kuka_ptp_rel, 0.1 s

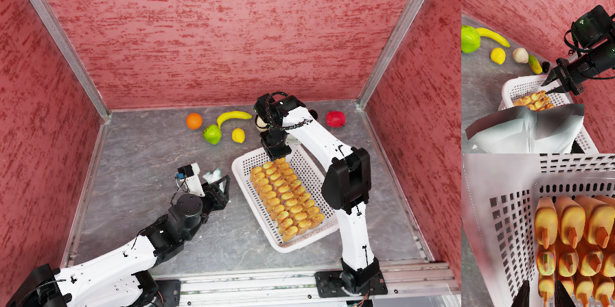R joints 27 126 121 -82 0 96, 392 -108 122, 5 2 -100, -93 -35 -5, 19. L joints -52 59 27 19 -21 -50, 259 66 208, 84 -50 -22, -23 -69 69, 38. Camera -107 44 890, 56 -1 -83, -5 -100 -2

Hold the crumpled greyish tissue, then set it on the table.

R: PTP_REL {A1 0.00, A2 -0.07, A3 -0.16, A4 0.10, A5 0.00, A6 0.00}
R: GRIP(19.3)
L: PTP_REL {A1 -0.04, A2 1.23, A3 -0.70, A4 3.61, A5 -0.68, A6 -1.49}
L: GRIP(20.2)
